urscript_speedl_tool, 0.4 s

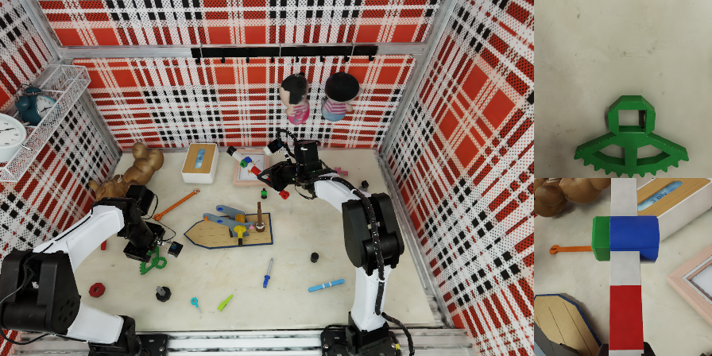R -19 704 595, -84 43 34, 49 32 81, 16. L -351 802 378, 1 100 2, -28 3 -96, 54. Camera 879, 0 77 64, 100 1 0

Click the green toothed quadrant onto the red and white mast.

speedl(in_tool([-0.002, 0.002, -0.002, 0.00, 0.00, 0.01]), a=5) # right
rq_move(255) # right
speedl(in_tool([0.000, -0.001, 0.000, 0.00, -0.01, -0.01]), a=5) # left
rq_move(110) # left
